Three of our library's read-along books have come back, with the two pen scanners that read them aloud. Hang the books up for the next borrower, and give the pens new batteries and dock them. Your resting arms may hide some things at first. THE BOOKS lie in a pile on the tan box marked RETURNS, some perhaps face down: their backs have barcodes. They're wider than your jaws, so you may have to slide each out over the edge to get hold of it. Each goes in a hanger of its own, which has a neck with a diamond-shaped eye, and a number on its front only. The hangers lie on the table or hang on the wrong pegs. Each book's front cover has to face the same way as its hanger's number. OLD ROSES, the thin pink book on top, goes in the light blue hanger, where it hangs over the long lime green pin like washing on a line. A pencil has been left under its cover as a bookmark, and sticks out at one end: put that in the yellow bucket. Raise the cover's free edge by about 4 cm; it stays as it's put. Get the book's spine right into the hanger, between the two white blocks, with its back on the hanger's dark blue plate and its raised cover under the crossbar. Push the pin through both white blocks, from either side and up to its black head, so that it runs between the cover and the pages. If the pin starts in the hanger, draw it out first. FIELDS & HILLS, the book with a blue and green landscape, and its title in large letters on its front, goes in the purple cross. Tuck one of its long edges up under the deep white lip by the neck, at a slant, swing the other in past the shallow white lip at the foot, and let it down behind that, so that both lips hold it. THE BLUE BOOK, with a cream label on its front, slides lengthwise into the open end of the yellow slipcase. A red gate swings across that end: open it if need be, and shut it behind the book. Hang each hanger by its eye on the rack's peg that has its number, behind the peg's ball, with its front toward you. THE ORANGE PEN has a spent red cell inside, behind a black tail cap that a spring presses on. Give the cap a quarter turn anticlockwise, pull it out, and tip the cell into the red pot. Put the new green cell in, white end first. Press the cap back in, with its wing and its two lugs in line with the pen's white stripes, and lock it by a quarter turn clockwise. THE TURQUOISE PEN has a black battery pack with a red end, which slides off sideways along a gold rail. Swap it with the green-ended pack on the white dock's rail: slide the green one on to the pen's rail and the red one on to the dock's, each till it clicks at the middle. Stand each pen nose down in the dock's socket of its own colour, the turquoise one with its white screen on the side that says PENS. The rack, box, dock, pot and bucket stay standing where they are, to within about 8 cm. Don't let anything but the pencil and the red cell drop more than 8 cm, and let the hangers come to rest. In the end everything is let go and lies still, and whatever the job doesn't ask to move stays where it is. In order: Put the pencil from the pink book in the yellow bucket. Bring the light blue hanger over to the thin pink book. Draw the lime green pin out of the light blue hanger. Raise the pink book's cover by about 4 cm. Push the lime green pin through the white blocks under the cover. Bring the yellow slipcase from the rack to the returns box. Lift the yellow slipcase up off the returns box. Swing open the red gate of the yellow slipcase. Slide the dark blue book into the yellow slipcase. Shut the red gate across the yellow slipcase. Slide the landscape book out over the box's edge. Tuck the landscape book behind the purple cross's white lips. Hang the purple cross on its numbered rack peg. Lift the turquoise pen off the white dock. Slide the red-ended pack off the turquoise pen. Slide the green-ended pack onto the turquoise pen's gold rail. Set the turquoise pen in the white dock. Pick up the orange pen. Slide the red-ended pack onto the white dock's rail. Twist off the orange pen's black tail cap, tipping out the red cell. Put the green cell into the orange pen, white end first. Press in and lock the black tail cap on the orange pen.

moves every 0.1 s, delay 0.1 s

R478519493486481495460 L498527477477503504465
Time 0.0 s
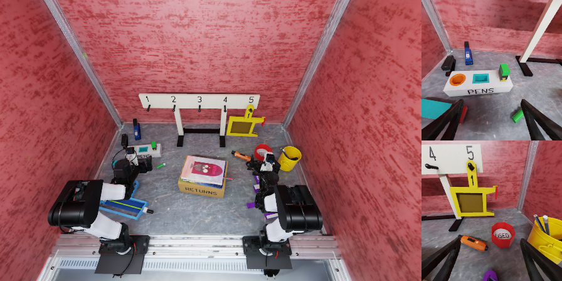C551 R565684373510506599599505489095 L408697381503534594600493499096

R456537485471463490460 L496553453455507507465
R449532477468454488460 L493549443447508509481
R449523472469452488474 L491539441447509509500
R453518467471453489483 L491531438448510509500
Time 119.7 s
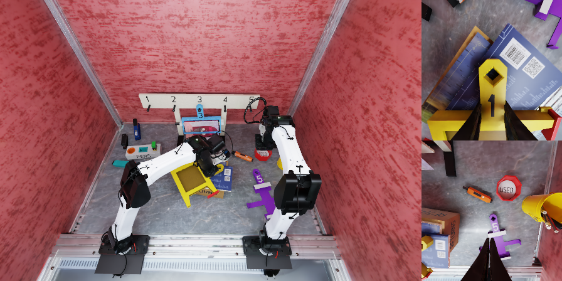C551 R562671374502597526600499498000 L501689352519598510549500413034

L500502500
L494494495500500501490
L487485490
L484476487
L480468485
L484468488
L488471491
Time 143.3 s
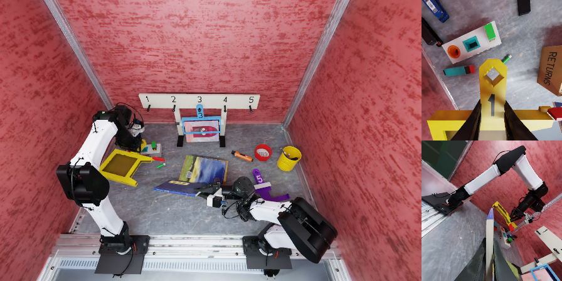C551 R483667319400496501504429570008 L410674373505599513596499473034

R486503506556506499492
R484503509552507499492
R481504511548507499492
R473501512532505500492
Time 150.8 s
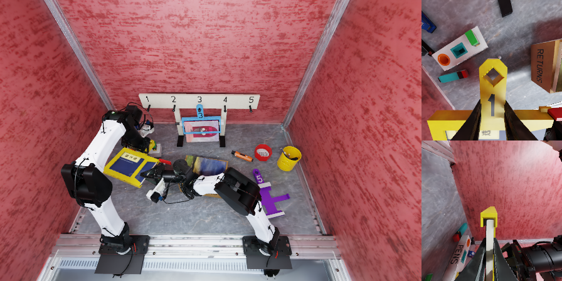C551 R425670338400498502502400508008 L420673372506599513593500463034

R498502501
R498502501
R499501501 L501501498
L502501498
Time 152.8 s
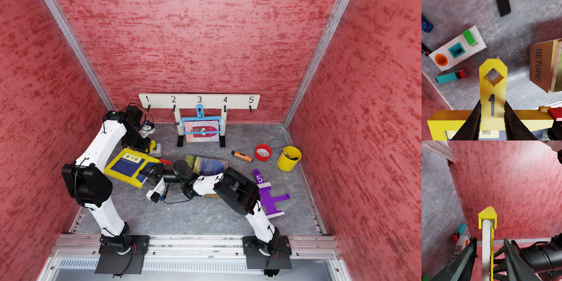C551 R424670338400497502503400507041 L421674372507599513593498463034

R501497500 L499498501
R501495500
R501494500
R501494499
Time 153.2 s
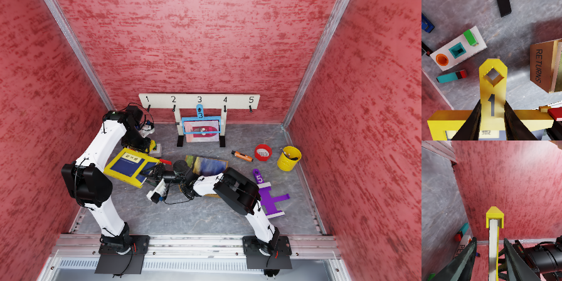C551 R425672338400499502501400508041 L421674372507599513593499463034

R501494499
R500495499
R500497500
hold
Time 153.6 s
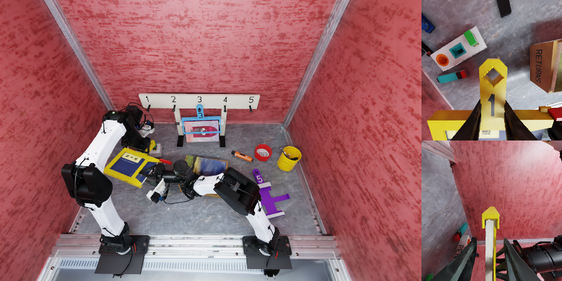C551 R425671338400498502502400508041 L421674372507599513593499463034

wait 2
R515498497501498501500
R530497495501497501500
R533496494501497501500
R537491500502497502500
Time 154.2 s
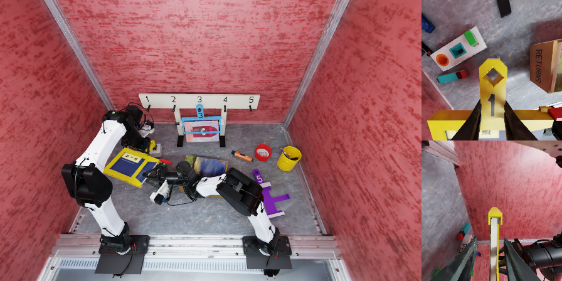C551 R430672336400500501500400509041 L421674372507599513593499463034

R539492503503497503500
R540497502502496501500
R541500506501496501500
R540500509501496501500
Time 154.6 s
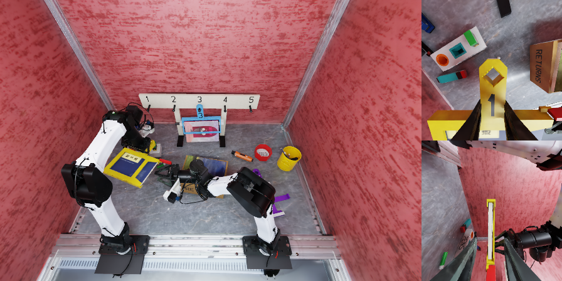C551 R442670338400499500501400508041 L421674372507599513593499463034

R542502511501496500500
R529501507501496500500
R524502513501497500460
R520504520500498500460
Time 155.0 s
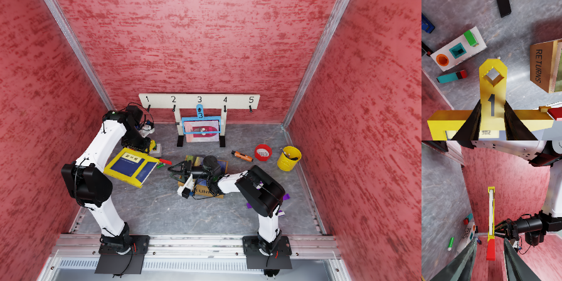C551 R454671343400499500501400508031 L421674372507599513593499463034

R523507529499499499480
R515508536499501499500
R503509535499501499500
R494511531
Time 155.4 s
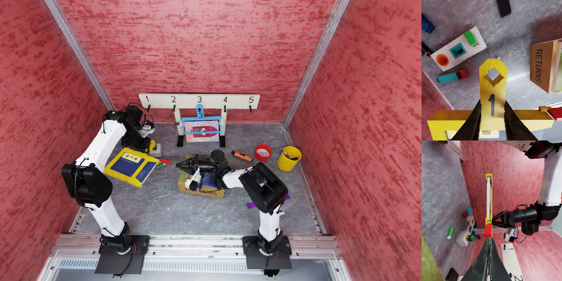C551 R461669351400498502502400507000 L421674372507599513593499463034

R494513524498500498500
R492513519497500497500
R489514514497500497500
R487513512497500497500
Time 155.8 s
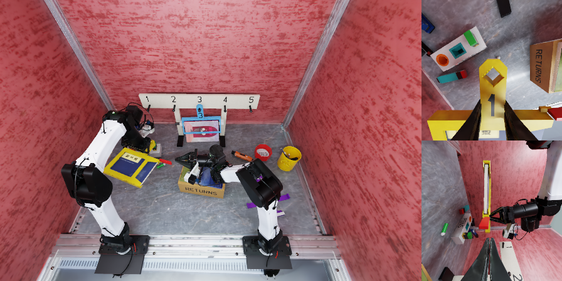C551 R459668357400497502503400505000 L421674372507599513593499463034

R487515509497500497500
R488516509497500497500
R487516509497500498500
R486515509497500498500
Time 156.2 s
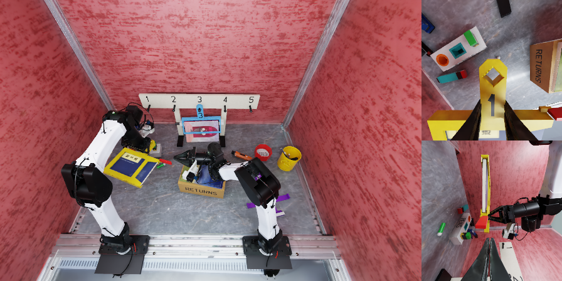C551 R457668359400497502503400505000 L421674372507599513593499463034

R486515508497501498500
R489514507497501498500
R492514507497501498500
R494515507497501497500
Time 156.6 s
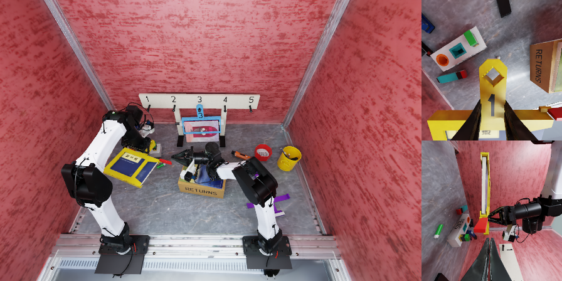C551 R455668360400496501504400505000 L421674372507599513593499463034

R495515507497501497500
R495515507497501497500
R495514507497501498500
R496513506498501498500
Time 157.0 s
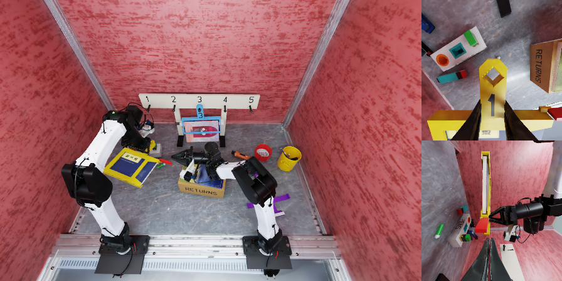C551 R454669361400497501503400506000 L421674372507599513593499463034

R497509503
R499503501
hold
hold
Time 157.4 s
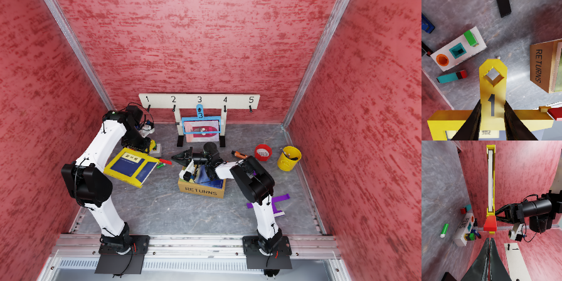C551 R454672362400499502501400509000 L421674372507599513593499463034

hold
hold
R497499493501501500500
R495498487501502501500
R493498481
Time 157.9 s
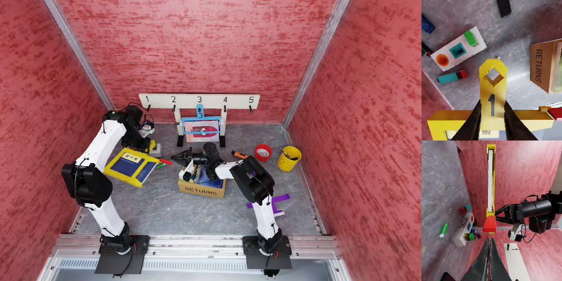C551 R453672361400499502501400508000 L421674372507599513593499463034

R495497477
R494493478501502501500
R493487479502502502500
R489484480502501502500
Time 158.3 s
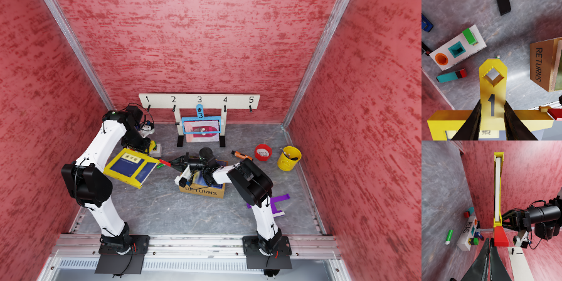C551 R449675356400501504499401510000 L421674372506599512593499462034

R486485481
R484485486
R482484490502500502500
R481481496503499503500
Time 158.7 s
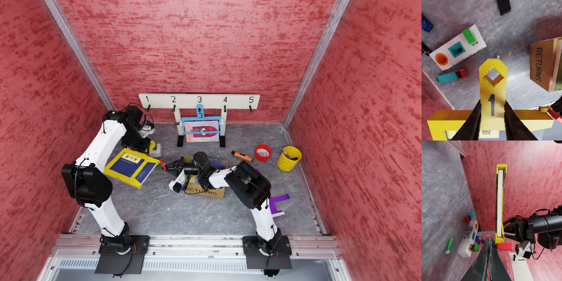C551 R444676350400502503498401511000 L421674372506599512593499462034

R480480500504499504500
R486481504504500505500
R493481505504501506500
R499481505504502506500
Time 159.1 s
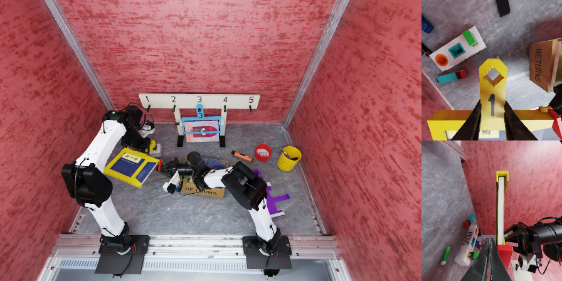C551 R438676348400504501496401511000 L421673372507599513593498462034

R500481504504502506500
R508481503504501506500
R515481502505500506500
R519481501505500506500
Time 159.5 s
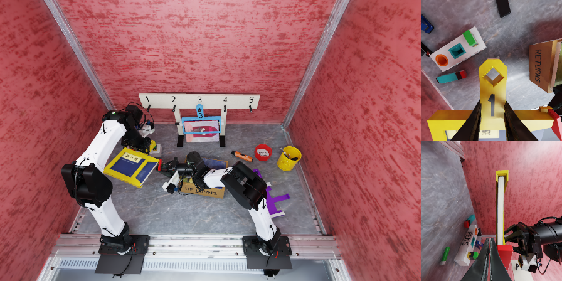C551 R438676348400504501497401511000 L421673372507599513593498463034

R518481499504499506500
R519483499503500504500
R518485497502499503500
R518485496502499503500
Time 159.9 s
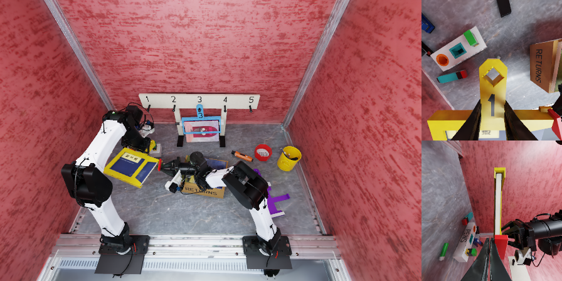C551 R441675350400501503499400509000 L421673372506599513593499463034

R518486496502499503500
R518487496502499503500
R518488496501499502500
R516490496
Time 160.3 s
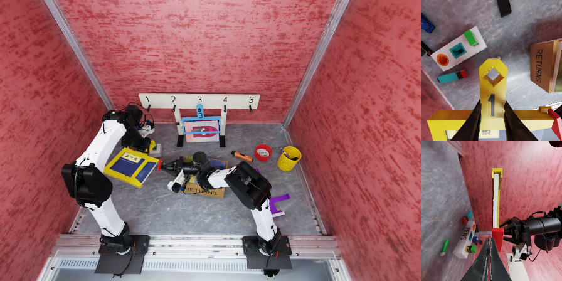C551 R444674350400500504500400508000 L421673372506599513593499463034

R513492496
R510494495
R509495495
R509495495
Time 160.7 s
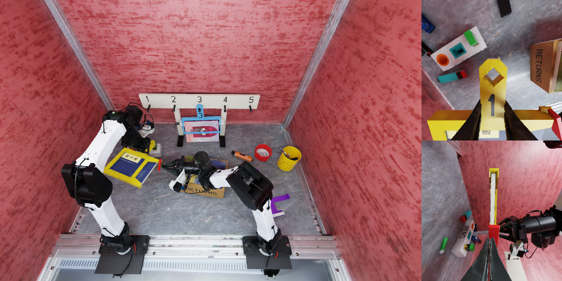C551 R445672350400499504501400508000 L421673372506599513593499463034

R509495495
R507494496
R504496498
R501499499
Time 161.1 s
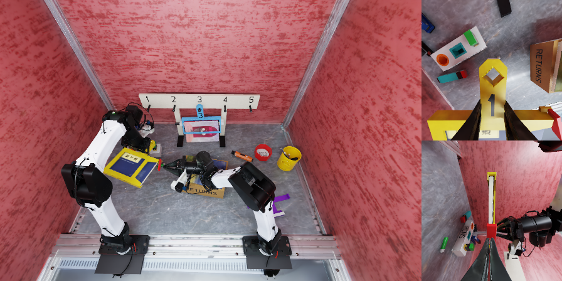C551 R447671349400499503501400507000 L421673372506599513593499463034

R500502499
R500502500
R500502500
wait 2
R493502501
R487502500500501500500
R486502500
R483502501
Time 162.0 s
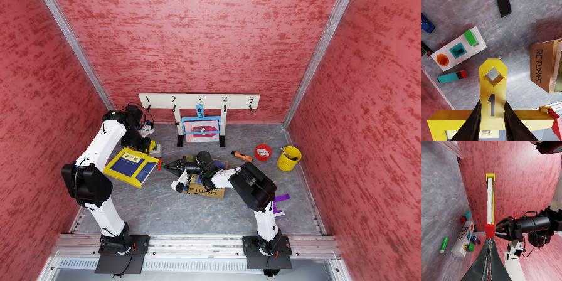C551 R447670349400499502502400508000 L421673372506599513593499463034

R481504501
R481507502
R483511503498501498500
R484512504498501498500
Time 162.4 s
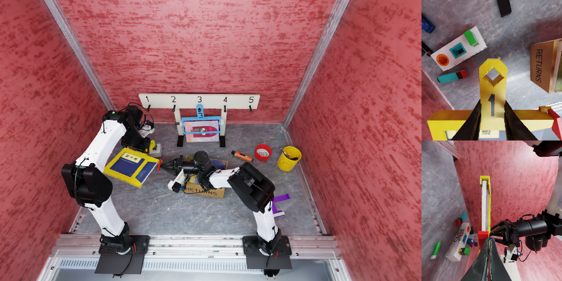C551 R444668348400497502504400506000 L421673372506599513593499463034

R484512504498501498500
R483512504498501498500
R483512503498501497500
R486513503497501497500
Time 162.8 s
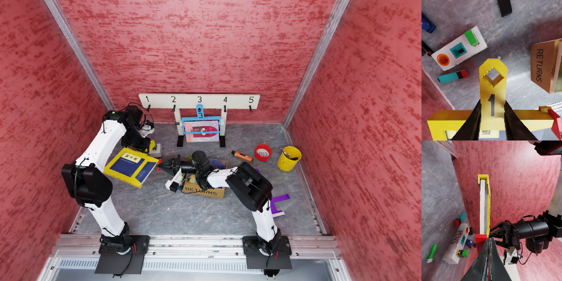C551 R441667348400496501504400505000 L420673372506599513593499463034

R489514503497501497500
R491514503498501497500
R491514503498501497500
R491514503498501497500
R491514503498501497500
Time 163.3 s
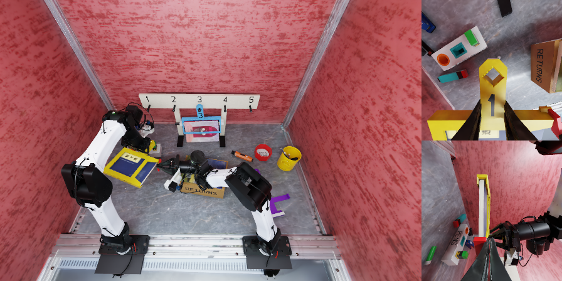C551 R440667348400496501504400506000 L420673372506599513593499463034

R493514503498501497500
R496514502497501497500
R498513501497501497500
R499512500497500497500 L502500500
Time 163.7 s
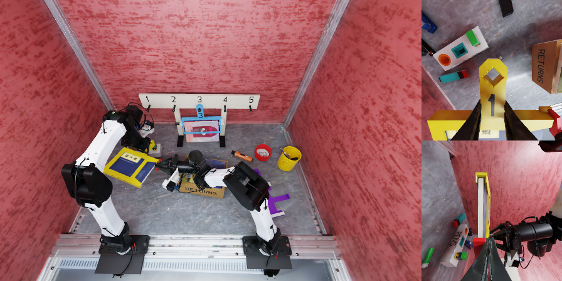C551 R438668349400496502505400505000 L420674373505599514593501463034

R500512500498500497500 L503500499
R500511500498500497500 L503500499
R500511499498500497500 L502500499
R500511499498500497500 L502500499
R500510499498500497500 L502500499
R505509497498499497500 L503500499
R508508496498499498500 L502500499
R511507495 L502500499
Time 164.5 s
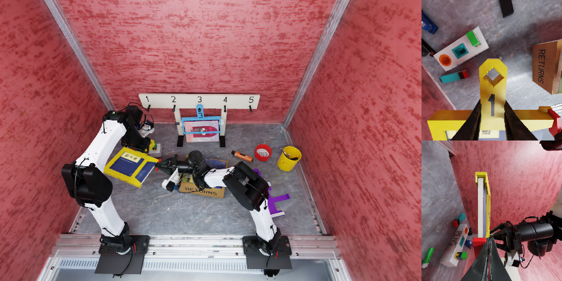C551 R438668349400495503505400505000 L420674373505599514593501463034

R513507494498499497500 L502500499
R511507494498499497500 L502500499
R511508492497498496500
R512509493497498497500
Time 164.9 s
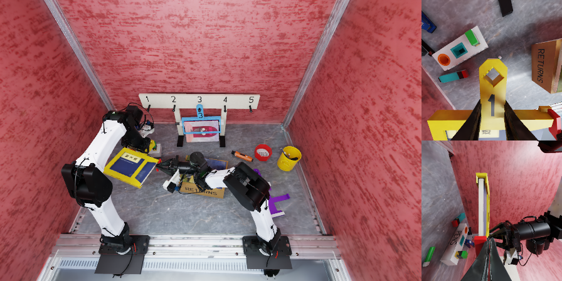C551 R440668348400495503506400505000 L420674372505599513593500463034

R514510493497499496500
R512509494497498496500
R510509495497498496500
R508508496497498496500
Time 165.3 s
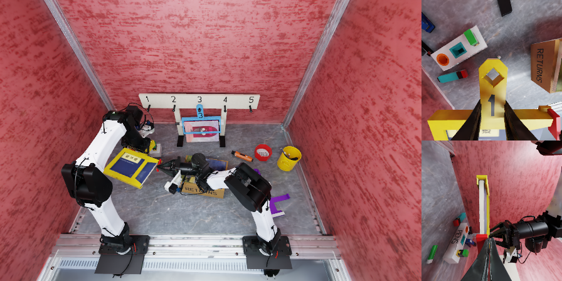C551 R441668347400495504506400505000 L420674372506599513593499463034

R508508496497498496500
R508508496497498496500
R508508496497498496500
R508508496497498496500
R507508496497498496500
R507508496497498496500
R510501495496498496500
R512493493496498496500
R516490492497498497500
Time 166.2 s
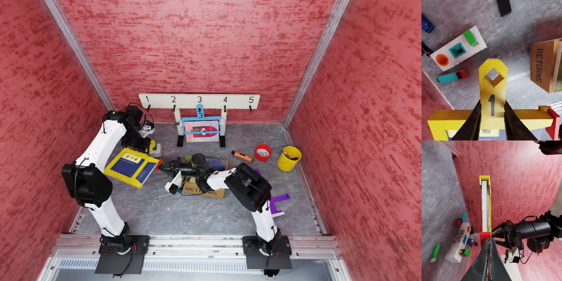C551 R442672347400499504501400508000 L421674372508599513593498463034

R518469493504498505500 L495500501501500503490
R516456495508498509500 L494500501501500504490
R512453497510499511500 L494500501501500504490
R508454498510498511500 L494500500500500504490
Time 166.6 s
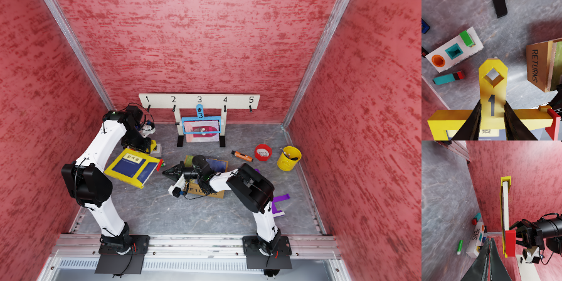C551 R445679345400508503492402516000 L422674372510599512593496463034

R506459498510498511500 L495500500500500503490
R505461499510499511500 L496500500
R505462499510499511500 L498500500
R504465500510499511500
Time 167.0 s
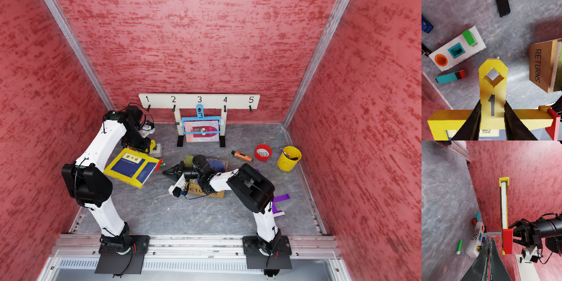C551 R445679345400508503492402516000 L421674372507599513593498463034

R503468500510499511500
R502471500509499510500
R502472500509499510500
R502471500509499510500
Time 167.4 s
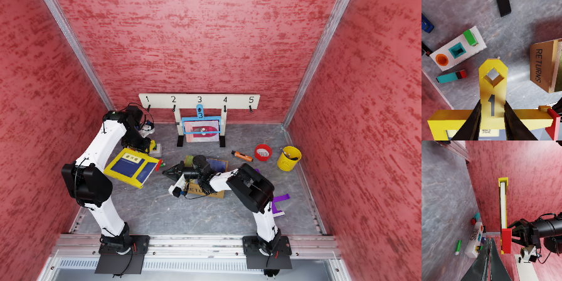C551 R445679345400507503493401515000 L421674372507599513593499463034

R503468500509499510500
R503467500509499510500
R503467500509499510500
R503467500509499510500
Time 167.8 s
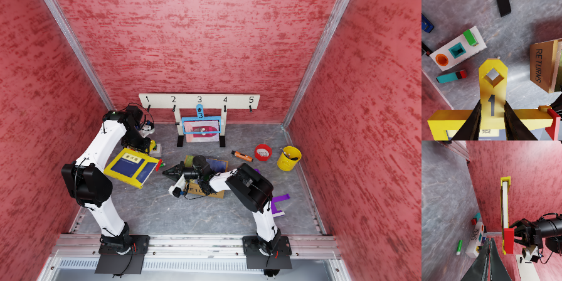C551 R445679346400507503493401515000 L421674372507599513593499463034

R503469500508499509500
R503472499507499508500
R503476500506499507500
R502479499505499505500
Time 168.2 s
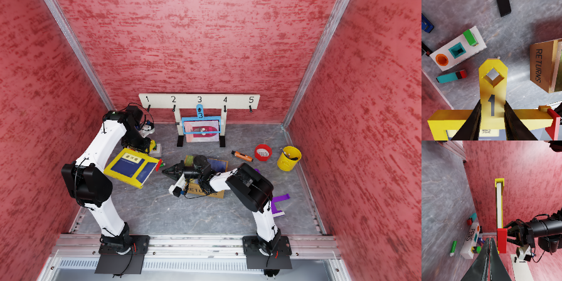C551 R445676346400503503498401511000 L421674372507599513593499463034

R501485499503500503500
R500492499
hold
R499503501
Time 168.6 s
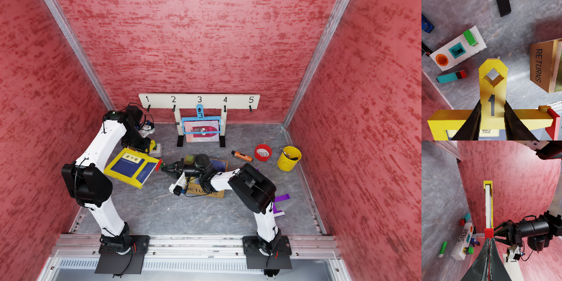C551 R446670345400498502502400507000 L421674372507599513593499463034

R499504501
R499504500
R499504500
R499504500
R499503500
R499503500
R499503500
R499502500
hold
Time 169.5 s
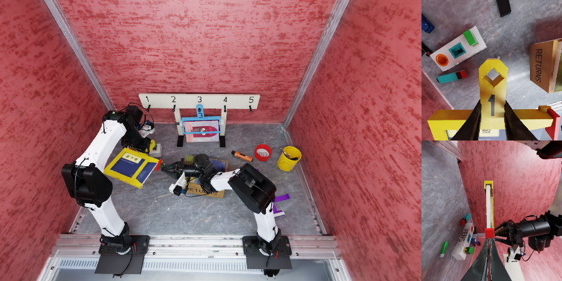C551 R446671345400499502501400508000 L421674372507599513593499463034

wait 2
L505500500500502500490
L511500499500504500490
L515500498500505500490
L517501497500505500490
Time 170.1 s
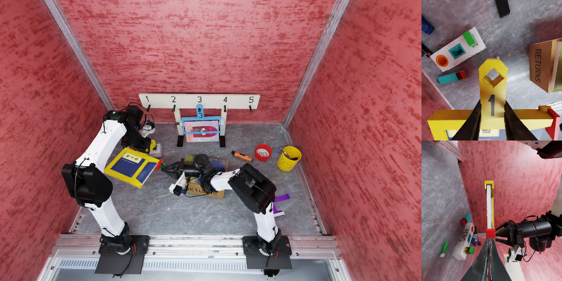C551 R446671345400499502501400508000 L422673372507599513592499461034

L512501498500504500490
L510501498
L508501497500503500490
L510501497500503500490
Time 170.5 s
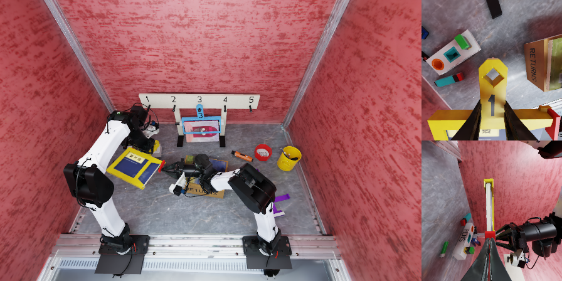C551 R446671345400499502501400508000 L426673371508599513590499457034

L508501497
L508501497499502500490
L509501497499503500490
L511501496499503500490
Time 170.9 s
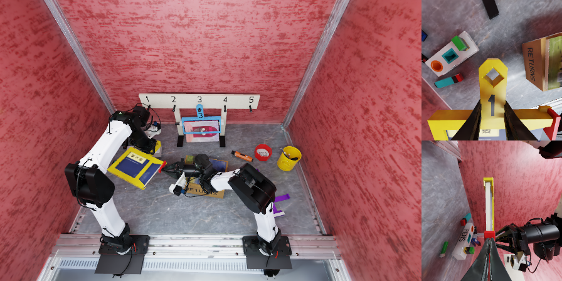C551 R446671345400499502501400508000 L428673371507599513589499455034

L509501497
L506501498
L505502498
L505502498
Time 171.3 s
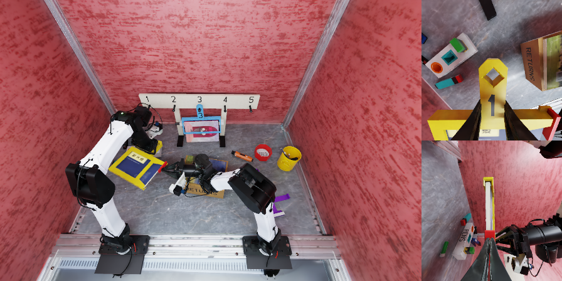C551 R446671345400499502501400508000 L429673371507599513588500453034

L505502498
L505502498
L505502498
L505502498
L504502498
L504502498
L504502498
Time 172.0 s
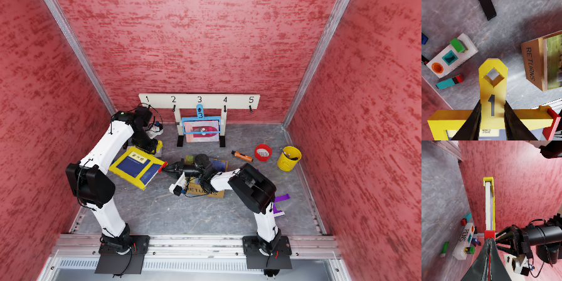C551 R446671345400499502501400508000 L429673371506599514588501453034

R516511500496499497500 L499486531521496496490
R533523500493499493500 L494470565544492493490
R551537508483506480514 L492455576557490489490
R563543514475512470510 L488437579563488487490
R566529514473516466507 L485425576564487486490
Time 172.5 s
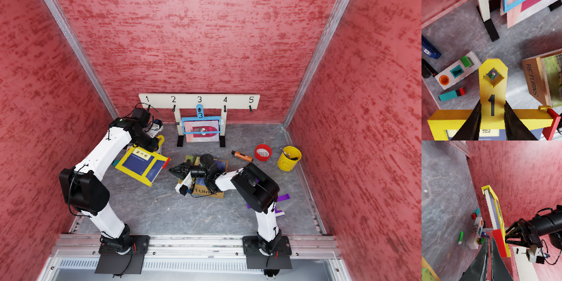C551 R454679350401511508491402517007 L431672380512591539590506456034

R567527511472518463500 L482420574564486486490
R568532508470520461500 L480419567564486485490
R570533507470520460500 L478415561565485485490
R574530503470521460500 L475407550567485484490
